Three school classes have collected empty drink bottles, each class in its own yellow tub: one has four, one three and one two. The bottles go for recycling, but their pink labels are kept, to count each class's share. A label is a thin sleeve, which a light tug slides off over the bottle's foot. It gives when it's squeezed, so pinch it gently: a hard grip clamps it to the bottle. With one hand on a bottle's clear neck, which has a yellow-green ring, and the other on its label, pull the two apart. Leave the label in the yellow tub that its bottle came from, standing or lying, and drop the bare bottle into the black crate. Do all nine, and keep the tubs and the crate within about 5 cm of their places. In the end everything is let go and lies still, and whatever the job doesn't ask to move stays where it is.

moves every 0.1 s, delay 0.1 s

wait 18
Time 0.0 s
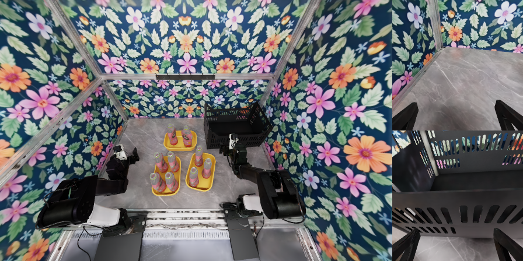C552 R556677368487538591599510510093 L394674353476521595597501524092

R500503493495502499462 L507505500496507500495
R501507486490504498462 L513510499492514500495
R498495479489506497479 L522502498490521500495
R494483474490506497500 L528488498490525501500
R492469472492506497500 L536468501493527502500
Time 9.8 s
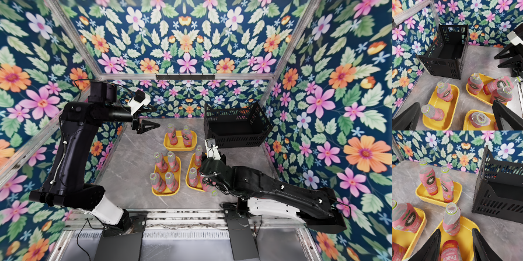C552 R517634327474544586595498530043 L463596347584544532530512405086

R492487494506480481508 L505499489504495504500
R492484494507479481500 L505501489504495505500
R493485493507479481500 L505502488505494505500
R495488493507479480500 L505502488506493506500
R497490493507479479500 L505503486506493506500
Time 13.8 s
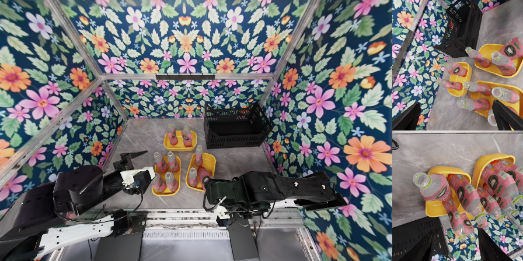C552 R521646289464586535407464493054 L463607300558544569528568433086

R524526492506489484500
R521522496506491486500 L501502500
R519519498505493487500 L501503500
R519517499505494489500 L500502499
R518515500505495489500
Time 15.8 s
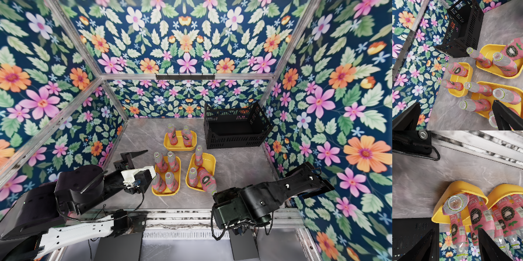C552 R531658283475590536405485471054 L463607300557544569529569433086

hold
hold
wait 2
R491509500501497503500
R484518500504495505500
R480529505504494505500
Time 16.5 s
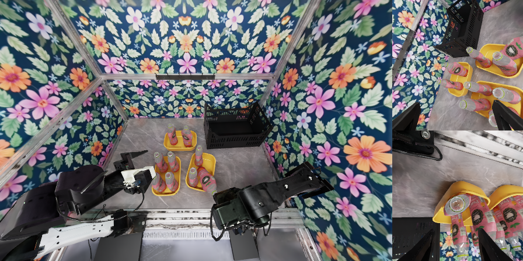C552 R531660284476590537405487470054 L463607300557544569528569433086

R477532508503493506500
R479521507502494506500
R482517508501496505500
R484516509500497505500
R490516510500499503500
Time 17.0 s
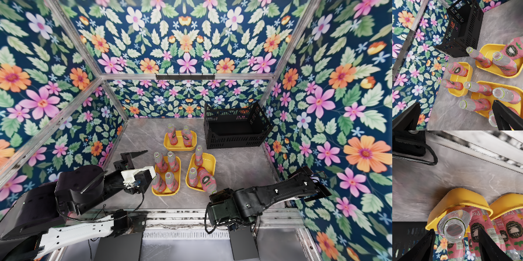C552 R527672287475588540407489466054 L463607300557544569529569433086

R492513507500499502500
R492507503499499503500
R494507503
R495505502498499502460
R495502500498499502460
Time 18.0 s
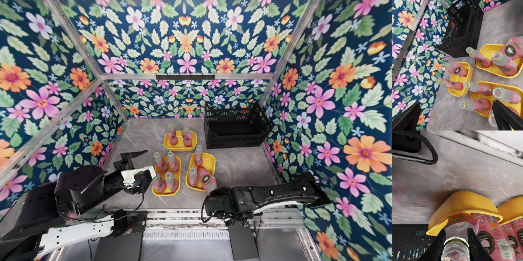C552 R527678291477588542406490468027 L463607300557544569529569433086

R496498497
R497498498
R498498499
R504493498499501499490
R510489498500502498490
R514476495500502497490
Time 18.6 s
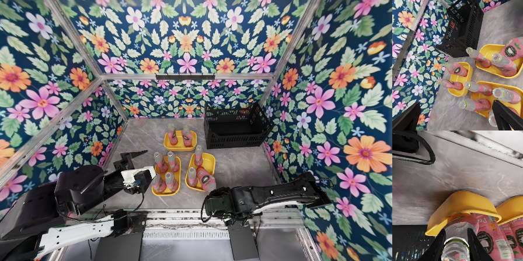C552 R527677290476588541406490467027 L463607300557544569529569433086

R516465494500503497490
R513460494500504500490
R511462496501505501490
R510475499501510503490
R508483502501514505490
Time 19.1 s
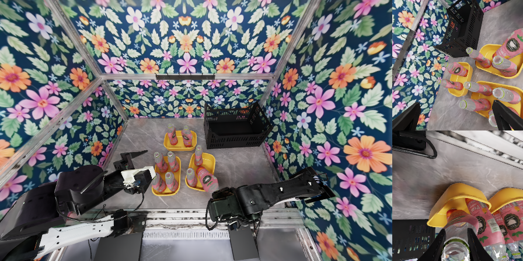C552 R528665286474589538406486468027 L463607300557544569529569433086

R507485506501519508490
R505480507501521511490
R502471508500522513490
R499465509500522515490
R496458510498521516490
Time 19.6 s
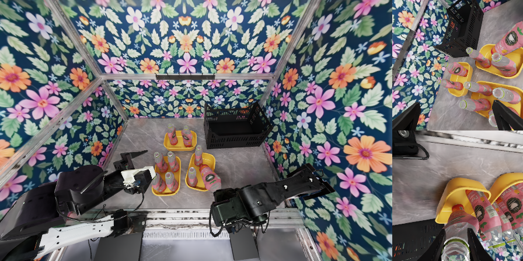C552 R528659286471587539404475486027 L463607300557544569529569433086

R493454510497520516490
R488447511495517518490
R484443512494515518490
R478439512491512520490
R473437509489508521490
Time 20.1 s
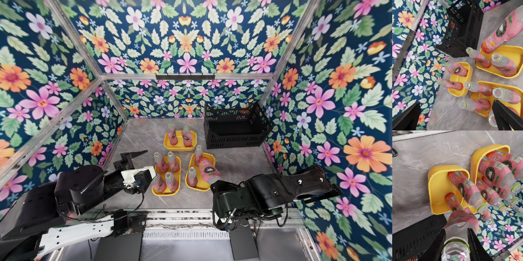C552 R523639288459582539412452509027 L463607300557544569529569433086

R467437507487503522490
R461437505486499524490
R457439505485496525490
R455441503485493526490
R454445503485491527490
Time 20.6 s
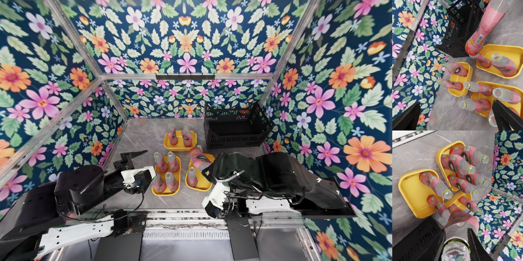C552 R512616294443576531429435526027 L463607300557544569529569433086

R454447502485489529490
R456452503485488530490
R457455502486487531490
R461457502486486532490
R462461502486486532490
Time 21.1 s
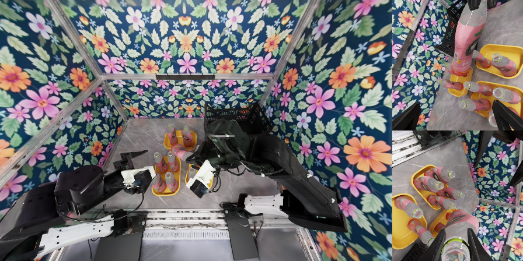C552 R497605300424563514445426538027 L463607300557544569529569433086

R465474504484487528490
R468483505483489524490
R473489503484490521490
R478491501486492519490
R483491498488493517490
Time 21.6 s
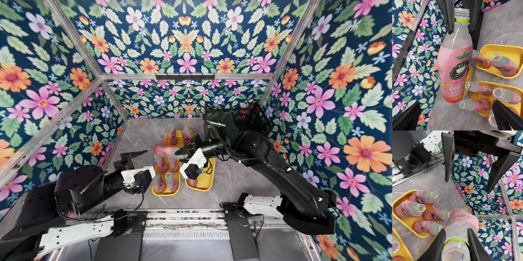C552 R487604305411545496459423550027 L463607300557544569529569433086

R488487497491495514490
R492484496494496513490
R494484495495497511490
R495489495494497510490
R496491495494497509490
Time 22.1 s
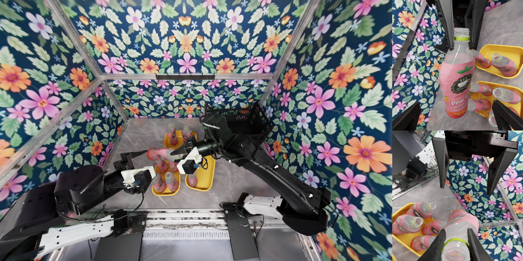C552 R482607305407536488464426557027 L463607300557544569529569433086

R496491495494497509490
R497489495496498508490
R499486495498498507490
R500484495499499507490
R501485495500499506490
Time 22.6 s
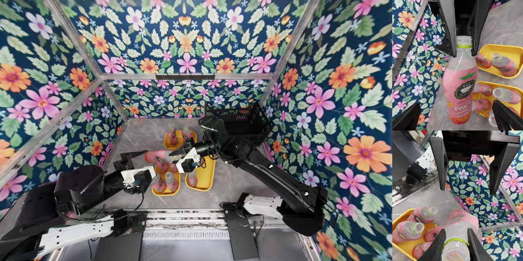C552 R481609306406532485466429561027 L463607300557544569529569433086

R502486495500499506490
R502487495500499505490
R501489495500499504490
R500493497
R500497499
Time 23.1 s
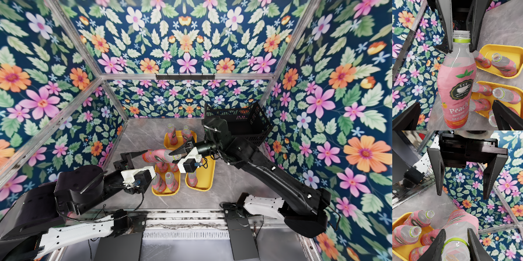C552 R481606304405528484469427561027 L463607300557544569529569433086

hold
hold
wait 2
L510500504499504500500
L519501508499507499500
L527505518499506499500
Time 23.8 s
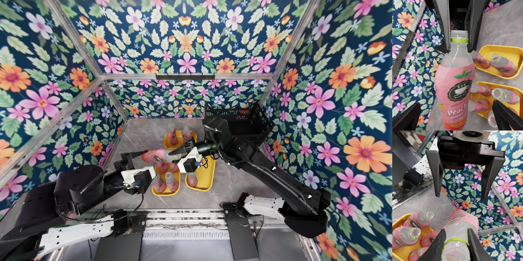C552 R481605304405527484469427561027 L464607300558544568528568432086

L533509527500505499500
L533515530500504500500
L531521530501502501500
L524523523500502502500
L517522519500501503500
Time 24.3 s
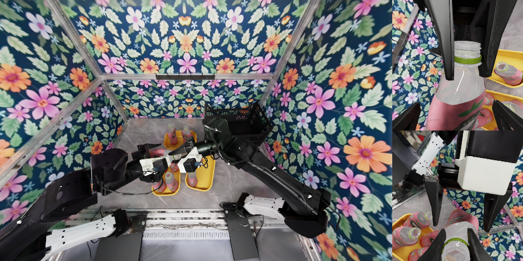C552 R481605304405527484469427561027 L474612310559547566526566430086

L509512512500500501495
L505508508501500501495
L503508505501501501492
L502508504500501502492
L502509504500500502492
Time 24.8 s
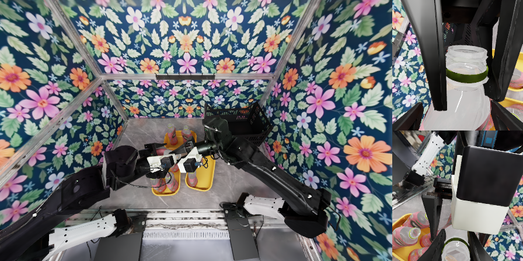C552 R481605304405527484469427561027 L476614313559547565525566429076

L501509503500500502492
L501508503500500502492
L501506503500500501492
L501501502500500500492
L500501500500500500492
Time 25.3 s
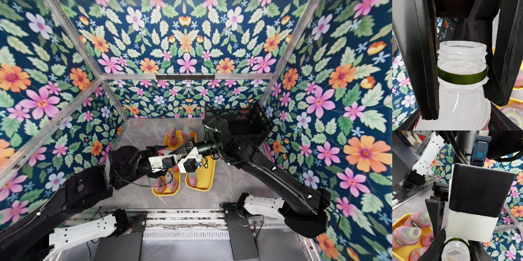C552 R481605304405527484469428561027 L477616314558548565524566429065

R502499499499500500490 L499501500500501500492
R505498497499499499490 L497502500500502499495
R510495495 L493505501501502499495
R515491492 L488507502501502499506
R519485488 L482509503
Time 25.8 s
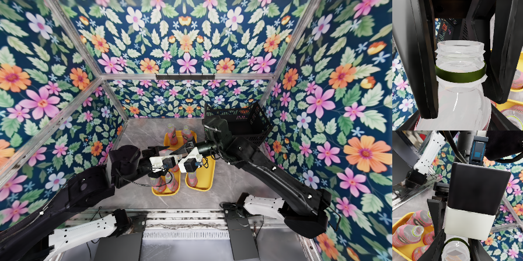C552 R482607304406529484468429563027 L478617314562547563522566428063

R524480485500497501490 L475513505
R528478482499497501490 L471517506500497504500
R527479481499496501490 L475514503
R524481483499497501490 L477514503
R522483485 L478515504
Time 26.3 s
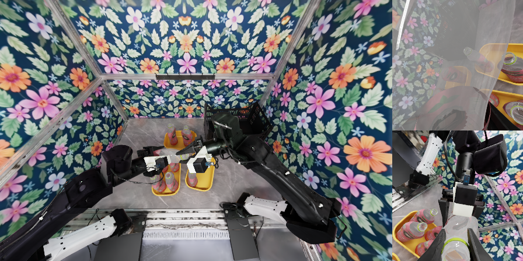C552 R489600302405529485468428562027 L470622317561547564524567429063

R516488488 L486510501
R512491490499497500490 L492506498500503500500
R510493492 L495504498
R510492493 L493504499500502500500
R509492493499498501490 L494503499
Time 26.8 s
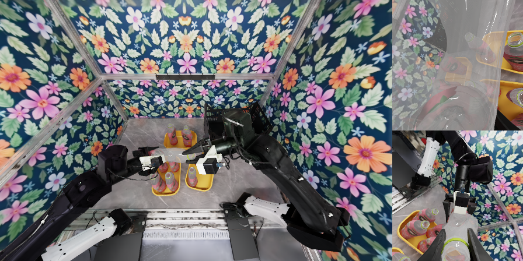C552 R495595300405528485469428562027 L463627320558549565524566429063

R507495492 L496501497
R506495493499497501490 L496502497
R507494493 L495503498501501499500
R507493494 L495503499
R505495494 L496501498
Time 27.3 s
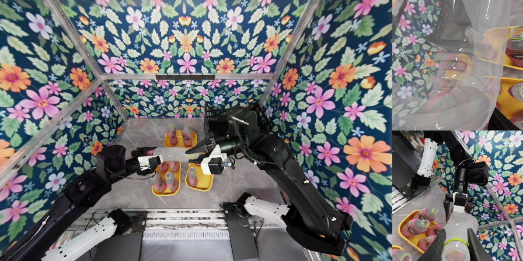C552 R498593299405528486470427561027 L460629321557549566524566429063

R503497494 L499498498
R502499494498498500490 L501497497
R501500495498498501490 L501498496
R501500496498498501490 L501498496
R500500496498498500490 L500499496
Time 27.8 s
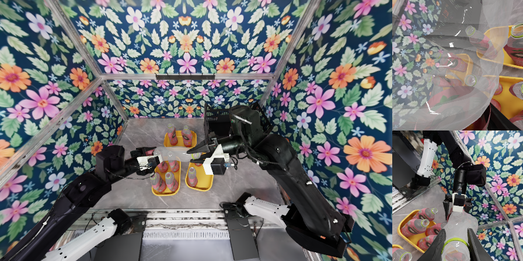C552 R499592299405527486470426560027 L460629321558548566525567430063

R500501497498498500490 L500499497
R499502498
hold
R499502499
hold
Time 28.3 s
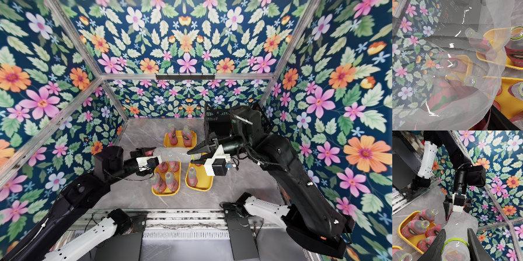C552 R499592298405527485470426560027 L460629320559547565524567430063

hold
hold
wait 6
R507501507498501500490 L499490502500495497500
R514501514496503501490 L498478504500490494500
R520500525496506502490 L501464506502487490500
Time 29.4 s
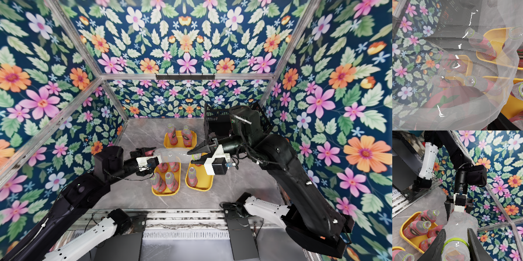C552 R500592299405527485470428563027 L459629320558548566526566430063

R522499530497508502490 L505450507504486487500
R522497532498509502490 L507444508506486485500
R516495520501506502490 L503457508504488488500
R516493519502506502490 L507458509505488487500
R518492522502508502490 L511455510505487486500
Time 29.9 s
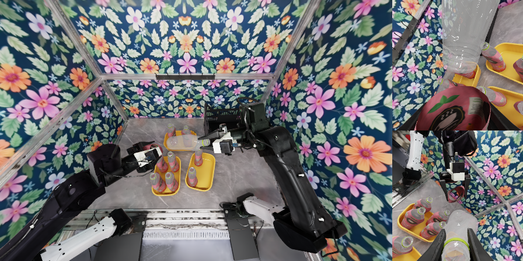C552 R508594313403524496480433572027 L462616321555540573540564435063

R522492532501511501490 L518446510507488483500
R517495527501509501490 L513449510507488484500
R517496527501509500490 L514454511507487483500
R519495528501510501490 L517455509507487482500
R523493535501513501490 L524452509507487480500
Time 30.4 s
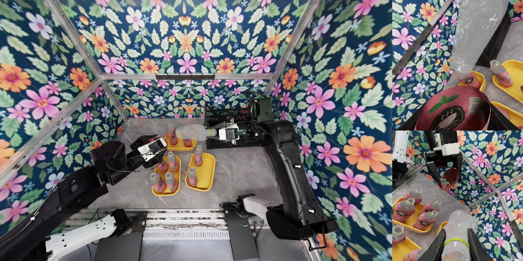C552 R515593325403522509492435575027 L470606323553531579553561441063

R518494528501510500490 L518456509507488481500
R517493529501510500490 L517459508506488480500
R519492531501510500490 L519461507506487479500
R524492537500513501490 L526460506506488478500
R519493531501510500490 L521464506505489480500
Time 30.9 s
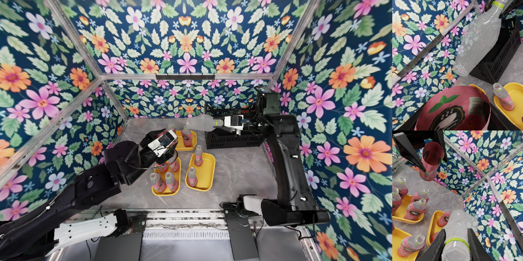C552 R523593338405522523504438578027 L481598324549520585566555449063

R520494531500510500490 L520468505505488480500
R521493532501511500490 L521470504505488479500
R526494538500513500490 L527472502505488477500
R521495532500511500490 L521476503504489480500
R521496534500511499490 L520480502503488479500
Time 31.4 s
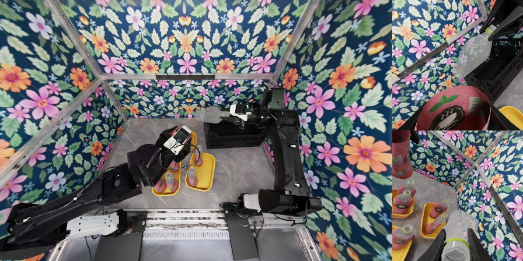C552 R532593350409521534516442580027 L494594325543510590578545457063

R523498536500512498490 L521483501503488478500
R528498540499514498490 L527487499503488476500
R524499535500513497490 L522490499502490480500
R524502536499513497490 L520497499502489480500
R525503537499514497490 L519501499502488479500
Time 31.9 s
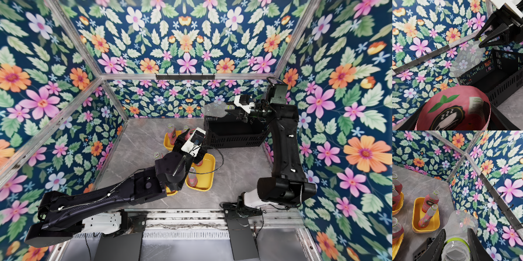C552 R539594363412522542526447581027 L506597325534503594588534467063

R529504542498515497490 L523508497502488478500
R525503536498513497490 L519509497501490483500
R525505535498513497490 L515516498501491486500
R525506535498513496490 L512520499501492487500
R528507539498513496490 L515529499501492488500
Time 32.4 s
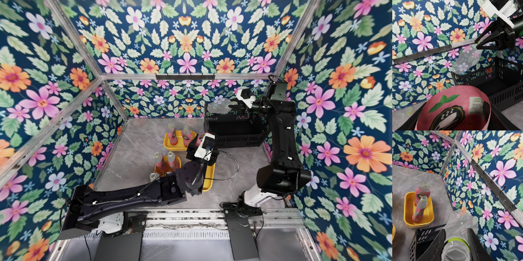C552 R547598374417524550535454581027 L514603326524496597596519478063

R524506534498512496490 L515531498500494492500
R522508531498510496490 L514535498500494494500
R520507527499509496490 L511535499500494495500
R520506528500509496490 L511539500500494495500
R518506523500508497490 L510536499500496497500
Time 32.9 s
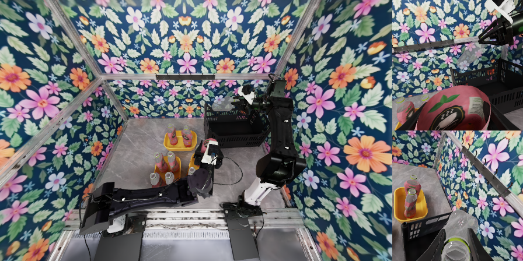C552 R553603385421528555542459581027 L519615327516493599598511485063

R514502517501507496490 L509538500500496499500
R510497511503506496490 L508538501501496499500
R508493508504505495490 L509543503501496500500
R507493507504505495490 L507539502500496501500
R507493506504505495490 L505539505500496502500
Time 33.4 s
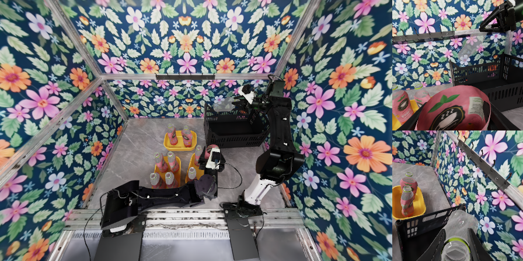C552 R555606389422529556544462581027 L523630328512493599599510489063

R507494506503504496490 L504538507500496502500
R506495505503504496490 L505542509500496503500
R505497504502502497527 L506548511500496505500
R504501503501502499527 L505548513499496505500
R502502502500501499524 L504536511500496503500
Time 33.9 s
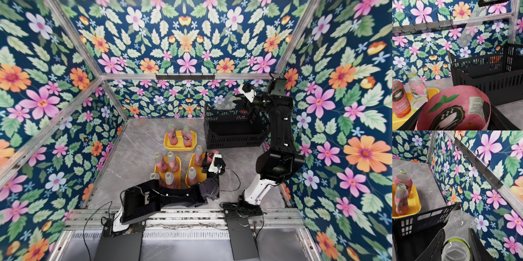C552 R557603390425530560546458578053 L526648331509493599599514492063

R501502501 L504531510500497502500
R500503500 L505526510
R499503499 L505524510
R499502499 L505518508
R499502499 L505516507
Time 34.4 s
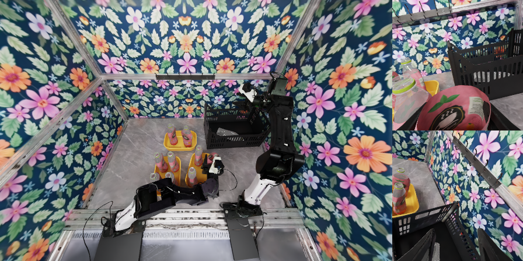C552 R557603390426530560546457578053 L526659335506494600598517495063

R499502499 L506513505
R499502499 L506513505500501500500
R499502499 L506514505
L506513505
L507513505
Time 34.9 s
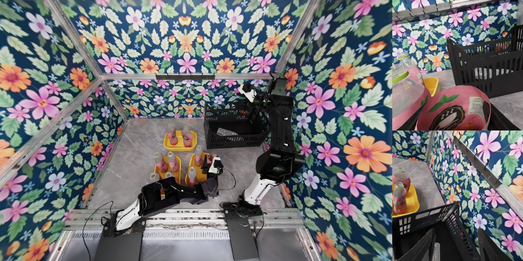C552 R557604390426530560546457578053 L526664336505494600598517496063

L508513504
L508512504
L507509503
L506507502
L506504502
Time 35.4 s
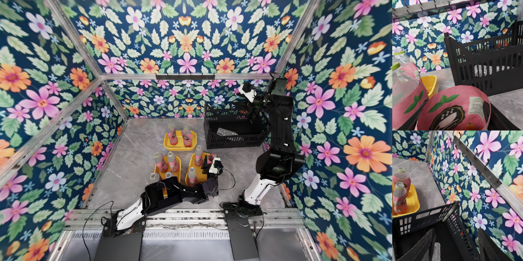C552 R557604390426531560546457578053 L527667337505495600598518496063

L506504501
L506504501
L506504501
L504504501
L503502501
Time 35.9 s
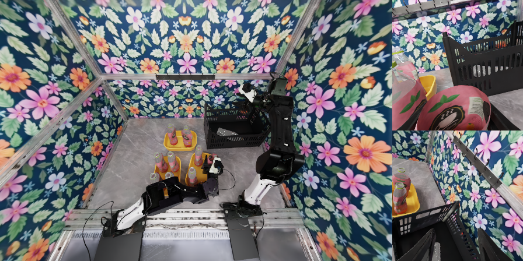C552 R557604390426531560546457578053 L528668338506494600598518495063

hold
hold
hold
hold
hold
L500501500500500501516
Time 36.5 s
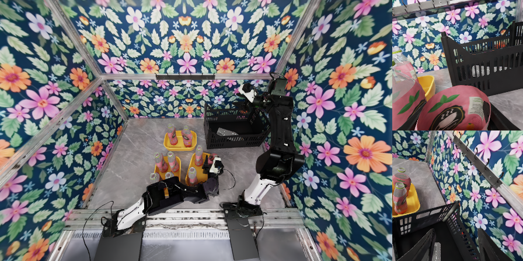C552 R557604390426531560546458578053 L528668338506494600598517495063

L500501500500500501516
L500501500500500501511
hold
hold
hold
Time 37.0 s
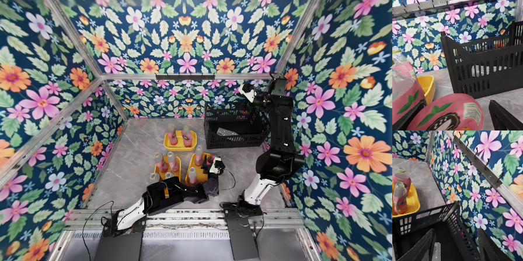C552 R557604390426531560546458578053 L528668338507494600598517494078

R495506490500496501500 L497495490499498501500
R490513480499493501500 L494490480499497501500
R485518469498490501500 L494486476499496500507
R480511460500489501500 L495482472498497500507
R477505455501488502500 L496476473498497498505
R476505454500488503500 L496470482498498498500
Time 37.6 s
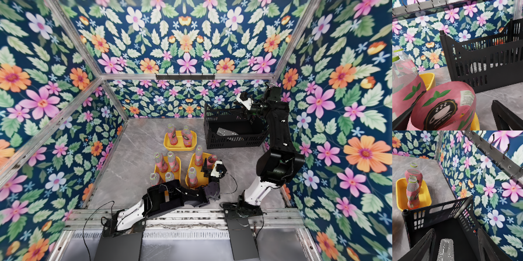C552 R555616384422535553541465584053 L529668332506495600598519495084

R476509456498487503500 L498468489497499498500
R475515457496487504500 L500470493497501498500
R480508468498489504500 L500477494497500499500
R479509467497490504500 L502471494497503498500
R478509466497489505500 L506464493496505498500
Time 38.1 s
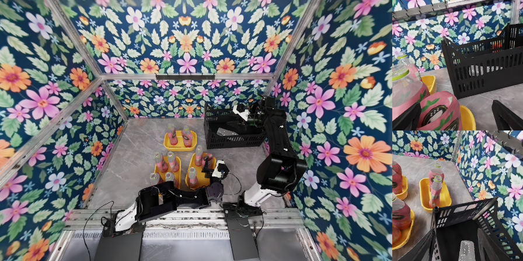C552 R549624372416536541532472590053 L530662330507498600598518494085

R475514461495488505500 L508453492495508497500
R474516460494487506500 L509442492495510495500
R474516460494487506500 L508440491494513496500
R473516460493487506500 L507444491494514497500
R473513461493488506500 L505447491493515498500
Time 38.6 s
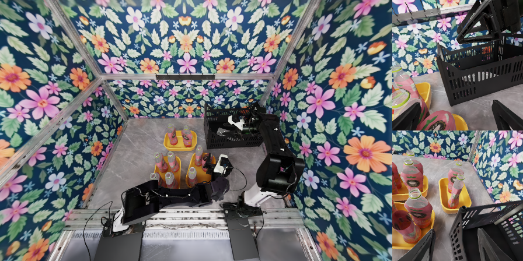C552 R541635361411538526520482596053 L533647329517503599597515483085

R474511462493489505500 L503448492493516498500
R474510463493489505500 L500447493493516498500
R480503471496492505500 L498457494495512498500
R480503470495492505500 L494456495495512497500
R478503468494492504500 L491455496494514497500
